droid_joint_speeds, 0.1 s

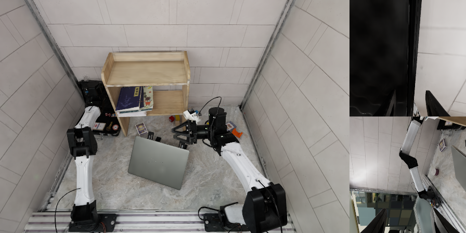R joints 14 77 62 -6 -75 59, 279 -72 332, 1 99 -11, 17 -11 -98, 59. L joints 8 150 138 5 8 -89, 741 366 229, 99 -3 -15, 15 0 99, 38. Camera -120 -64 909, 65 -1 -76, 0 -100 0

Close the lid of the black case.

[0.00, 0.00, 0.00, 0.00, 0.00, 0.00, 0.35, 0.00, -0.04, -0.11, 0.09, 0.00, -0.01, 0.66]
